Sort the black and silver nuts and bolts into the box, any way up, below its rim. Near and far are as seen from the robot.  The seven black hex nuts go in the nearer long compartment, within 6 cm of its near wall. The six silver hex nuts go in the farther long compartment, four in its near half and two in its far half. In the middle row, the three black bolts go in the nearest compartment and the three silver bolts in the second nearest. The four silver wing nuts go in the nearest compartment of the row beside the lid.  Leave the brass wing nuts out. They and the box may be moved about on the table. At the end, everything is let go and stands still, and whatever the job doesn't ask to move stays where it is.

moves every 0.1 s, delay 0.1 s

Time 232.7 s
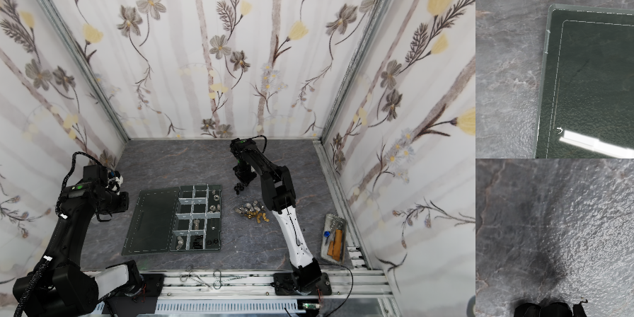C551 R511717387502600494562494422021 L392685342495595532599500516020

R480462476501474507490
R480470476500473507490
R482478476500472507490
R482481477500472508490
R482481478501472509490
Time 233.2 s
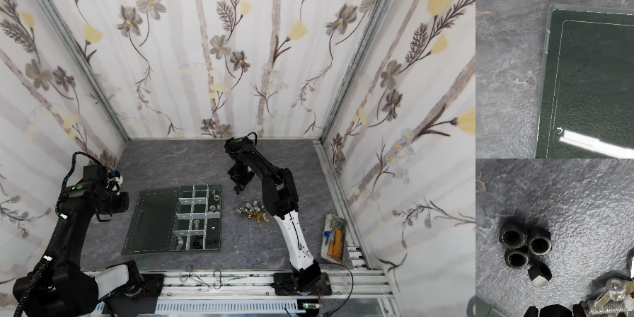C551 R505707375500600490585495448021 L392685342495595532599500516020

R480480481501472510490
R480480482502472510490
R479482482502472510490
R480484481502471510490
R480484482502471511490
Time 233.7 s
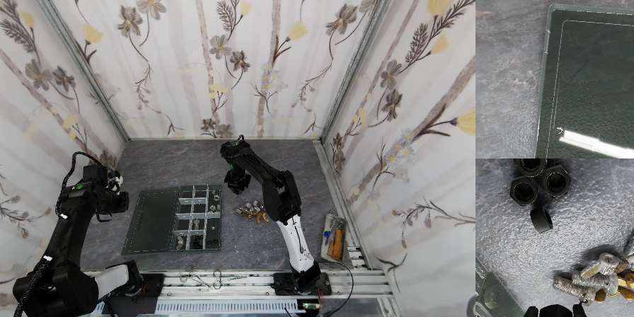C551 R501703365498599486598499480021 L392685342495595532599500516020

R480484482503472512490
R480484483503472512490
R479484484503472513490
R477485485504472513490
R478487484503472513490
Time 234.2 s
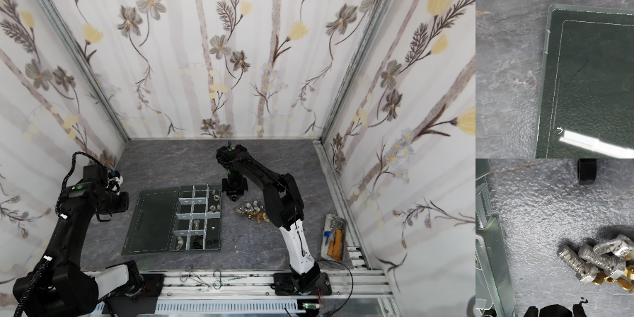C551 R498701357496598483599506511021 L392685342495595532599500516020

R478487483503472514490
R477487483504472515490
R477487483504472515490
R477487483504472515490
R476487484504472516490
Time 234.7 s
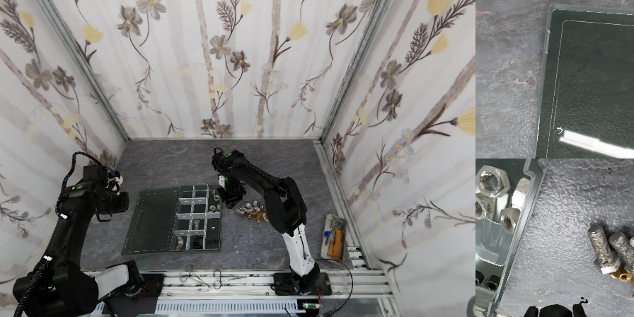C551 R493700347493598480587516546021 L392685342495595532599500516020

R476488483504472516490
R476488482504473516490
R475488481504473517490
R474488481504473517490
R474489480504473517490
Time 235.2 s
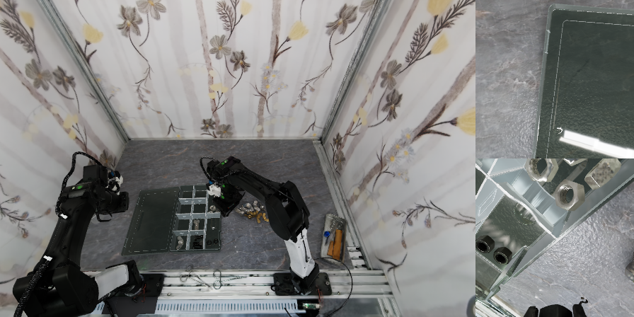C551 R489700338490597477565524572021 L392685342495595532599500516020

R473490480504473517490
R473490478504473518490
R473490477504473518490
R472491475504473519490
R471491474504473519490
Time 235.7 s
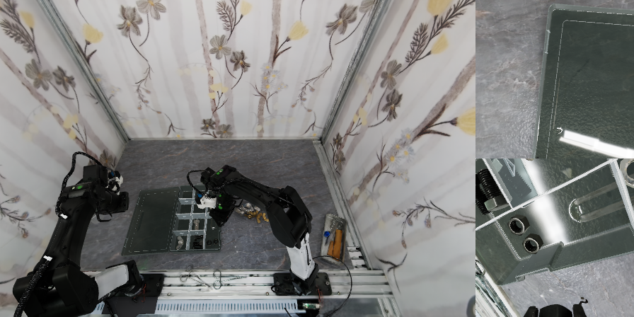C551 R485700328487596474534529589021 L392685342495595532599500516020

R469493472504473519490
R468495470504474520490
R469502473503480518490
R471507477502486516490
R474512489501492513490
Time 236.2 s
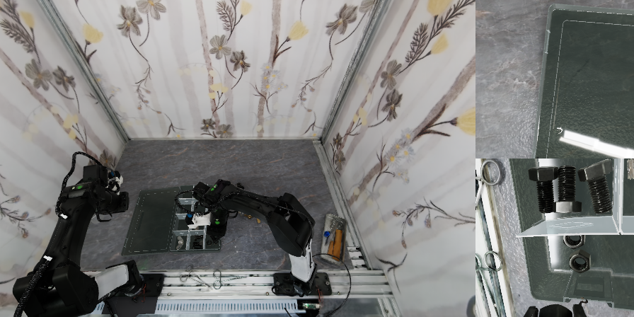C551 R480704316484595472504529596021 L392685342495595532599500516020

R477514498501496512490
R479513503501499511490
R481508504500499510490
R481507503500499509490
R480507502499499508490
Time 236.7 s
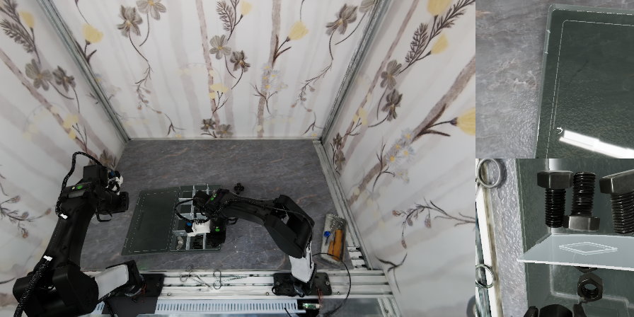C551 R478710314482595473499527596021 L392685342495595532599500516020

R482509501499500507490
R483510500498500506490
R484510500498500505490
R484510500498500505490
R484510499498500505490
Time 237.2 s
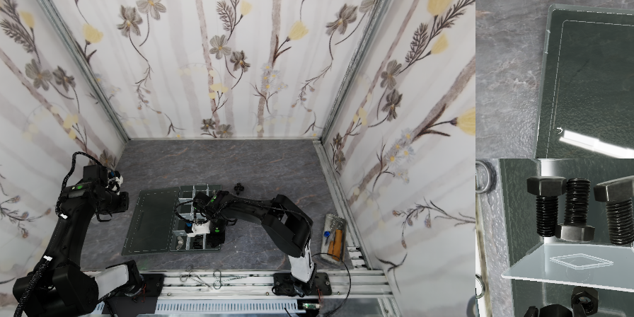C551 R477713315480595474499526596021 L392685342495595532599500516020

R485508499498500505490
R486506498497500505490
R487504498497500504490
R488503498497500504490
R488503498497500504490
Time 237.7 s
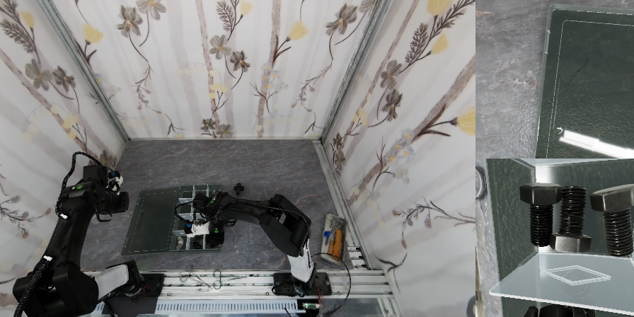C551 R476715315479594475498526597021 L392685342495595532599500516020

R488502498497500504490
R490502498498500503490
R492499499
R494497500
R496496501
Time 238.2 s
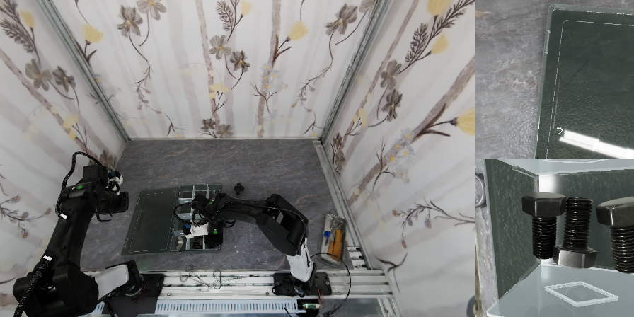C551 R474716314478593472497528596021 L392685342495595532599500516020

R496497502
R497497502
R497497502
R498498501
hold
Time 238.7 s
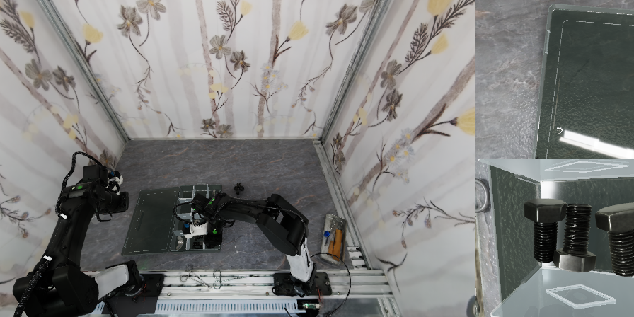C551 R474716315476593472497528596021 L392685342495595532599500516020

hold
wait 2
R500500500500500500514
R500500500500500500505
hold
hold
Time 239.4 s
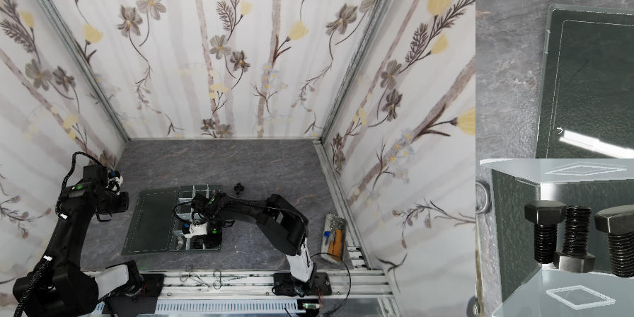C551 R473715315476593472497528596026 L392685342495595532599500516020

hold
hold
hold
R502488501
R504476501
R504463500
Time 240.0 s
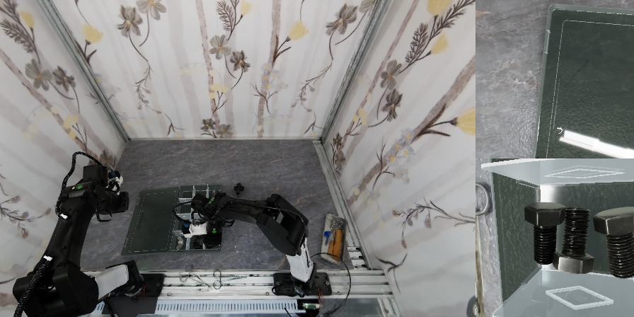C551 R473714315476593473497528596026 L392685342495595532599500516020

R507454499
R510454505500502499500
R514458511499504498500
R520470521498509494500
R526480531498514491500
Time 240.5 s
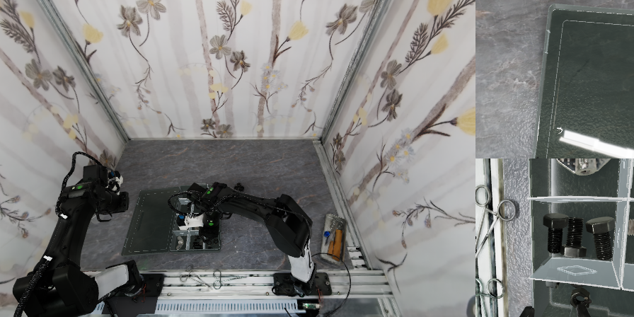C551 R472699319474593474500527596026 L392685342495595532599500516020

R528488536498519489500
R529496538498521486500
R529504538497523484500
R528506539498525484500
R528507538498526484500
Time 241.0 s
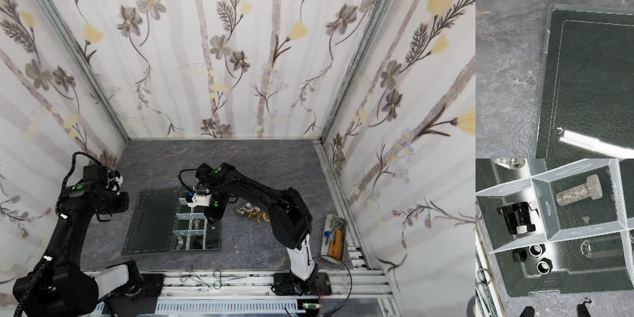C551 R478694335476595479527527592026 L392685342495595532599500516020

R527505537499526485500
R526506536499527485500
R526507536500527486500
R526508535500527486500
R526508535500528486500
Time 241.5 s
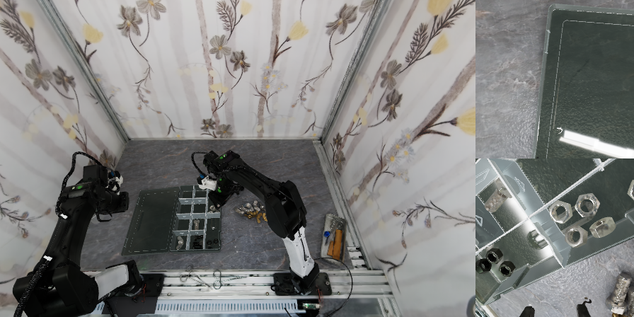C551 R485695349482597485558523578026 L392685342495595532599500516020

R526508536501528487500
R526509536501528487500
R527510536501528488500
R527510537501529488500
R527511537502529488500
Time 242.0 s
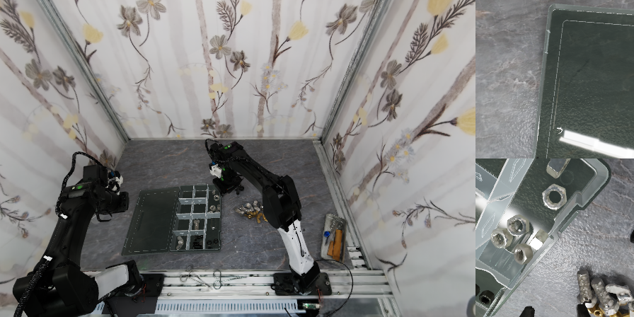C551 R490696364487599492583515554026 L392685342495595532599500516020

R527512538502529488500
R528513538502528489500
R528514538502527490500
R525512526501520491500
R523512522501517492500
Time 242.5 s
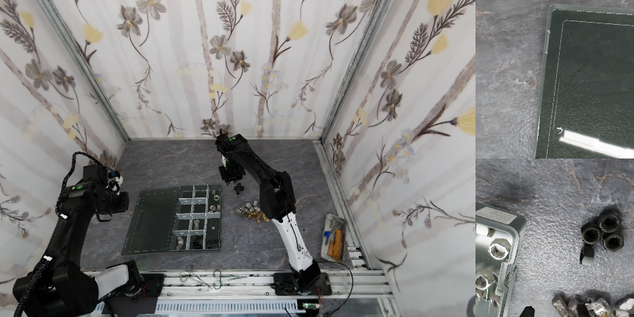C551 R496700379492600499597508525026 L392685342495595532599500516020

R521511519501515492500
R520511520501514493500
R519511517501511493500
R519512513500509493500
R518512510500508493500
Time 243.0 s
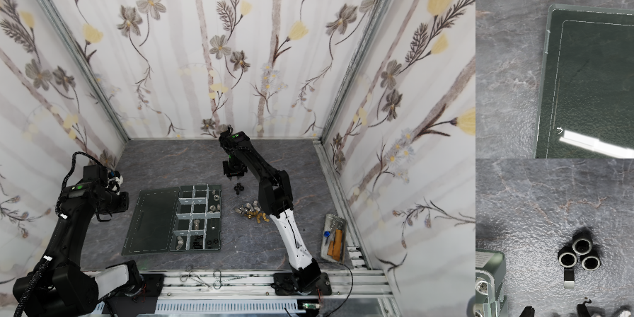C551 R499702385495600501599505511026 L392685342495595532599500516020

R516512510500507494500
R516513510500507494500
R516512511500506494500
R516512511501506494500
R515512510501506494500
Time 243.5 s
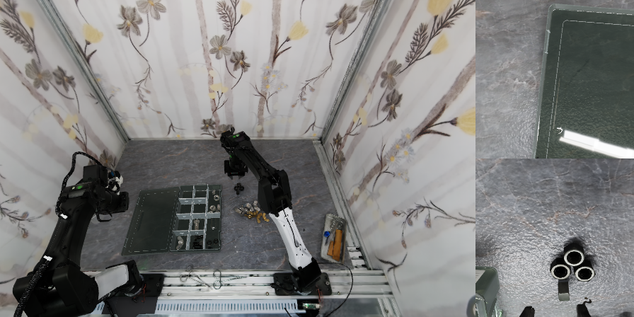C551 R500704388496600502600504505026 L392685342495595532599500516020

R515510508501505494500
R514509506500503494500
R513509505500503495500
R513508505500502495500
R513507504500502495500
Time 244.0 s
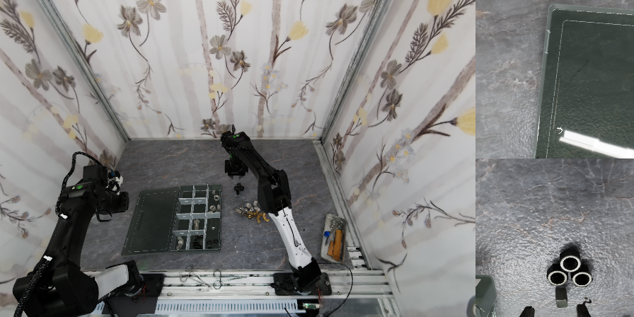C551 R500705388497600502600503503026 L392685342495595532599500516020

R513507504500502495500
R512507503500502496500
R508506502499501497500
R504505500
R501503499
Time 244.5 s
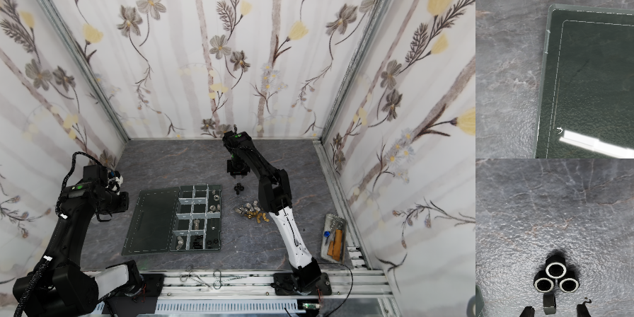C551 R504707390501600502600499501026 L392685342495595532599500516020

hold
R498496500
R499497500
R498497500
R498497500
R499497500
R499497500
R499497500
R499497500
R499509498501502500514
R500518496501503500514
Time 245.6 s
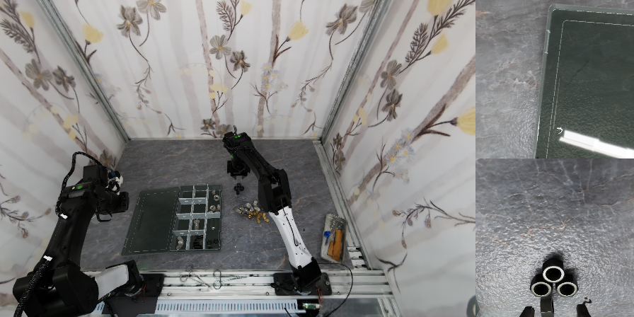C551 R504708389501600501600499501029 L392685342495595532599500516020

R501521495500504500508
R499514501503503501500
R497505506506503503500
R497503506505502503500
R498500505504502502500
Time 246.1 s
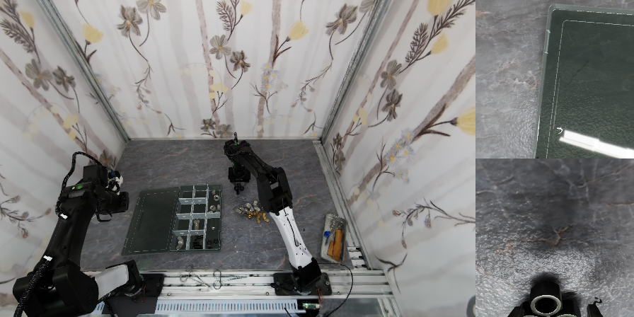C551 R505719387503600499600497498039 L392685342495595532599500516020

R498500504504501502500
hold
R500501500
R499498501
R499499501
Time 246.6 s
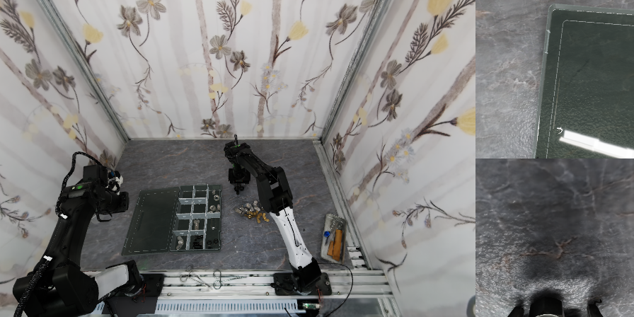C551 R505722388502600500600498498039 L392685342495595532599500516020

R500501500
hold
hold
hold
hold
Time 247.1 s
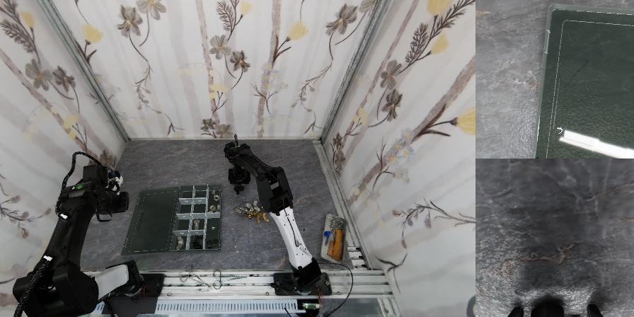C551 R505722388501600501600499498039 L392685342495595532599500516020

hold
hold
hold
hold
R501499499500500500460
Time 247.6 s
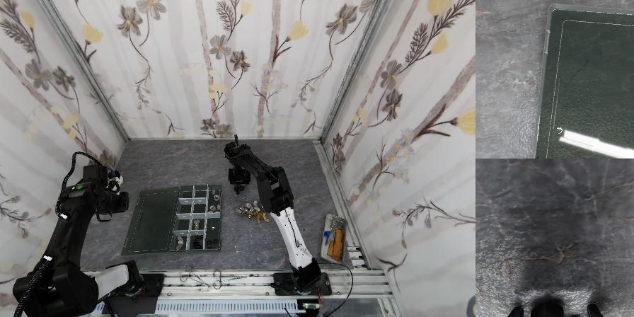C551 R505722388501600502600499497039 L392685342495595532599500516020

R500499499500500500460
R500499499499500499480
R500499499499500500480
R500499500500500500480
hold
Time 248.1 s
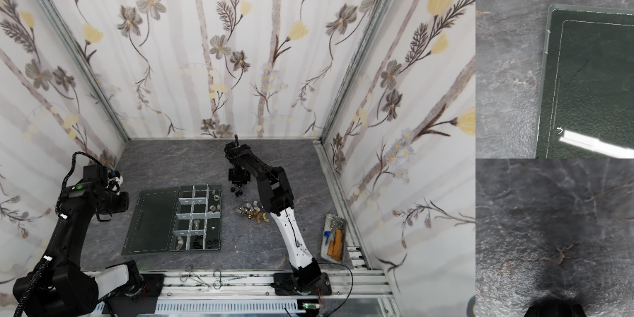C551 R505722388501600502600499497021 L392685342495595532599500516020

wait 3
R500487500
R500475500
R497464493
R494459486
R491462473499499500490
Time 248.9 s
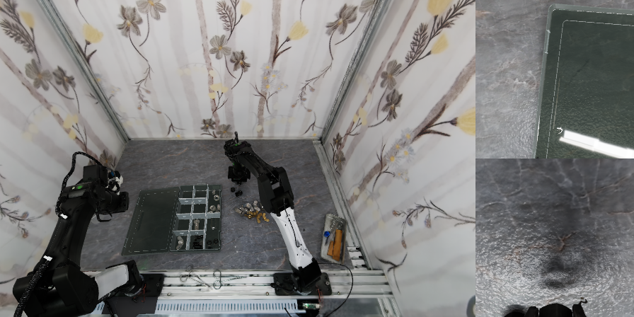C551 R504715388501600502600499496021 L392685342495595532599500516020

R487464467
R486470462498499500490
R488478458497499499490
R488485457496500499490
R488489456496500500490
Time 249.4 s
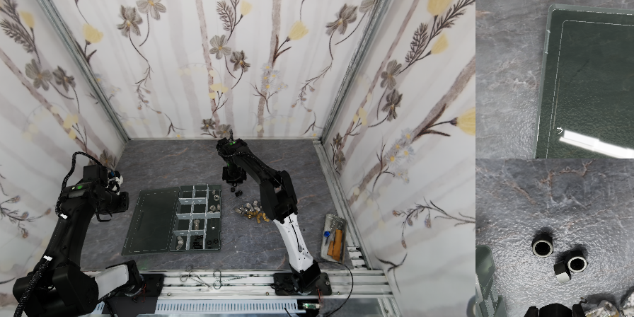C551 R499704376500600502600500499021 L392685342495595532599500516020

R486490457497500500490
R485490457497500501490
R484491458497500502490
R484493457497501502490
R485495457497501502490
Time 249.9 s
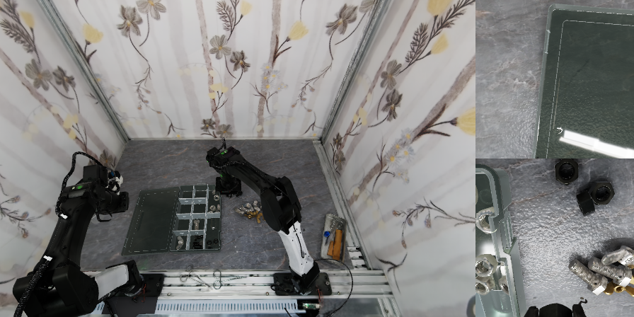C551 R493699359501600499600499501021 L392685342495595532599500516020

R484496458497501502490
R483497458498501502490
R482498459498501502490
R483499458498501502490
R483500458497501502490
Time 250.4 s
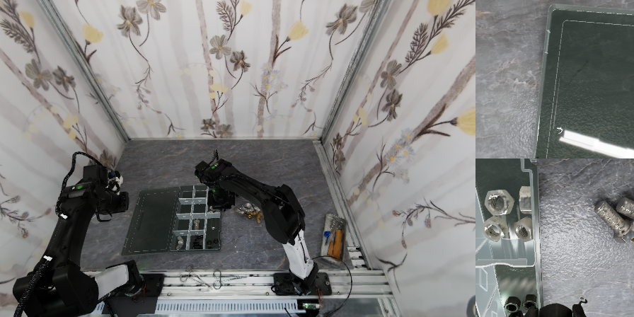C551 R486697341501600497600499504021 L392685342495595532599500516020

R483502458497501502490
R483503459497501502490
R484506458498502502490
R484507458498502502490
R485512461498502502490
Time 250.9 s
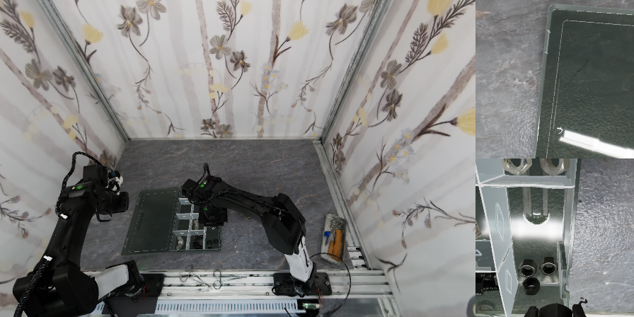C551 R480698324501600495600499505021 L392685342495595532599500516020

R485515466498502502490
R490513479499503502490
R494518490499503502490
R497521498499502502490
R498524499
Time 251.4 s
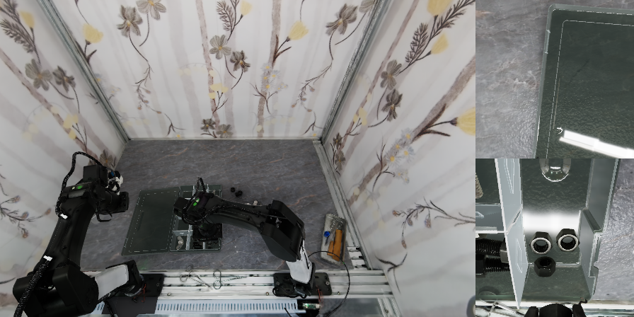C551 R476704315501600494600499505021 L392685342495595532599500516020

R498517499
R497516498
R497516497
R499517496
R499517496
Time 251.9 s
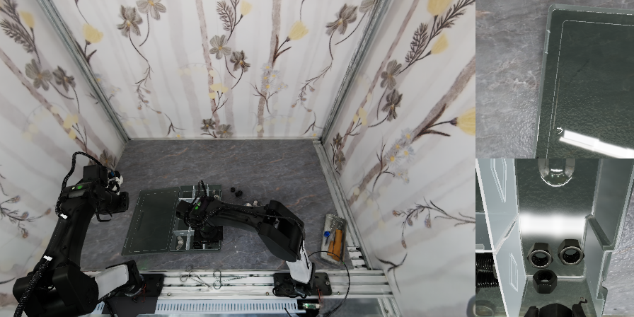C551 R476708315499600495600501504020 L392685342495595532599500516020

R500517496
R500517495
R500518494
R500516494
R500514495
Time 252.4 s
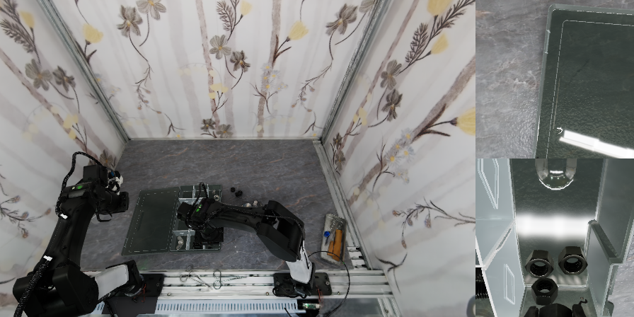C551 R476711315498600495600502503021 L392685342495595532599500516020

R501512495
R501512495
R502512495
R502511495
R502510496
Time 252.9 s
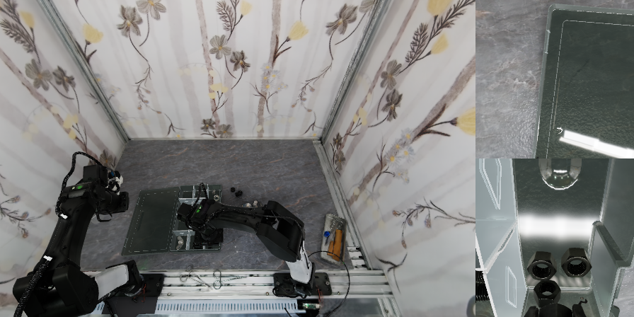C551 R475712315497600495600503503021 L392685342495595532599500516020

R502508497
R501505498
R501502499
hold
hold
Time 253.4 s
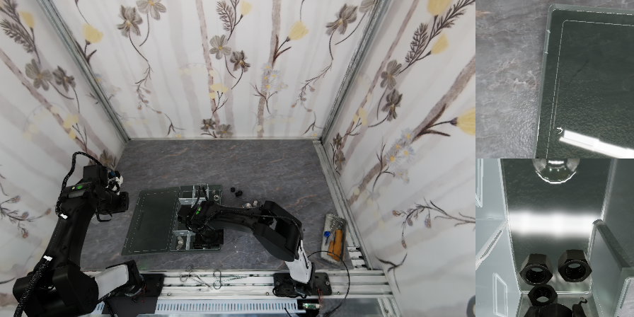C551 R476714314499600493600501504021 L392685342495595532599500516020

hold
R500500500500500500514
R500500500500500500505
hold
hold
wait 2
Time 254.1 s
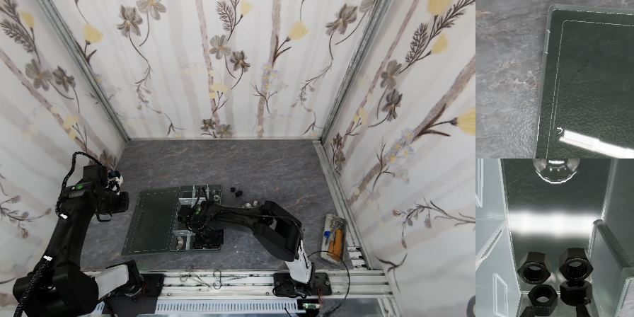C551 R476714314499600493600501504025 L392685342495595532599500516020

hold
R500489504
R500478507
R500464506
R499454505
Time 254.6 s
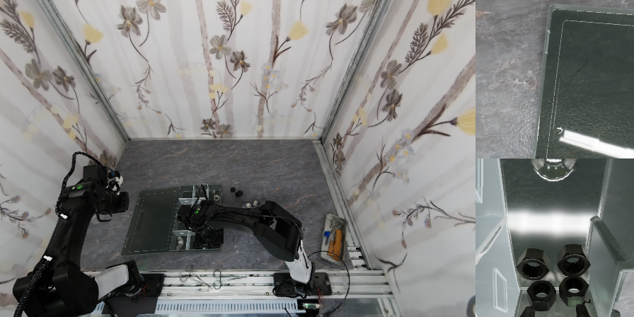C551 R475711314499600493600501504025 L392685342495595532599500516020

R504456511501498500500
R510459516501496500500
R516467528501491500500
R518472536502487501500
R518478541502482501500
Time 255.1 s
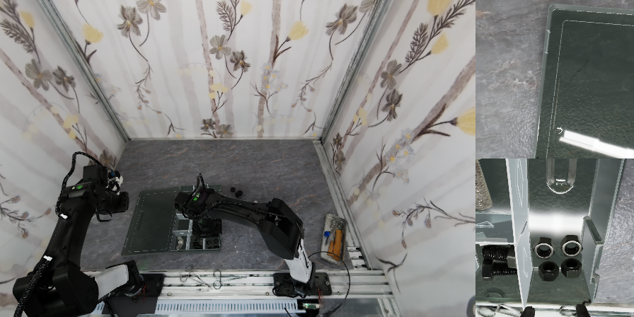C551 R477700321499600493600501508025 L392685342495595532599500516020

R517483542503478501500
R516489542503475501500
R516494543503473500500
R516498544503472500500
R515497545504471500500
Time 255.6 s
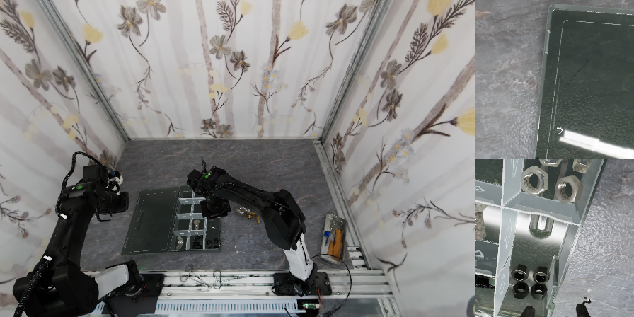C551 R482697338498600494595504532025 L392685342495595532599500516020

R515497545504470500500
R515498545505470500500
R515499544505470500500
R516501544504470500500
R515501544504471500500
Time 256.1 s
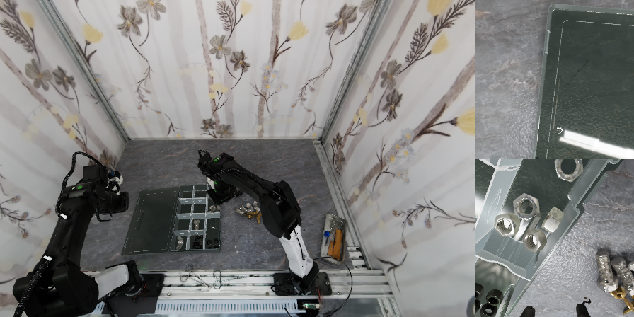C551 R488698354498600496580504560025 L392685342495595532599500516020

R515502545504471500500
R515504543504472500500
R515504541503474500500
R511502528502480500500
R510502525502483499500
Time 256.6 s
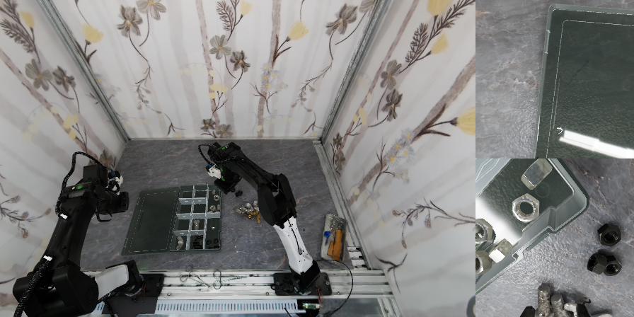C551 R492702371497600499560503580025 L392685342495595532599500516020

R509502521502485499500
R508502522502487500500
R509501518502490500500
R509502515501492500500
R506502513501493500500
